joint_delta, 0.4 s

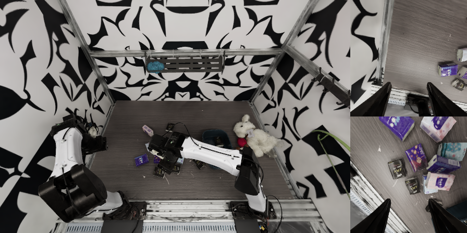R joints 66 121 110 -70 1 3, 192 97 121, 8 13 -99, 88 -47 1, 70. L joints 33 86 76 -72 3 19, 244 453 161, 14 2 -99, 25 -97 1, 67. Camera -54 65 801, 63 0 -78, 0 -100 0

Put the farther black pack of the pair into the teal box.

R532566560512486448501 L500500500500500500501
